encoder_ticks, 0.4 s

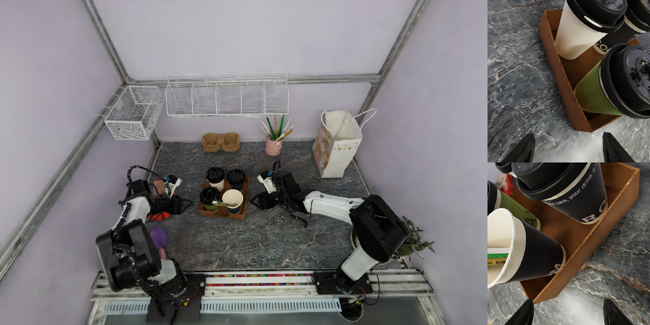R joints 36 95 51 -1 -25 20, 303 -1 90, 28 72 -64, 52 -67 -53, 59. L joints 26 81 46 -40 47 40, 294 308 104, 48 -59 -65, -46 -80 39, 59. Camera -117 50 866, 63 1 -77, -1 -100 -2
2452,3134,2630,2040,1760,2279,59,2344,2971,2573,1594,2586,2504,59

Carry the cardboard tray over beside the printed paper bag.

2460,3226,2848,1758,1829,2541,42,2232,3229,2933,1296,2455,2330,43
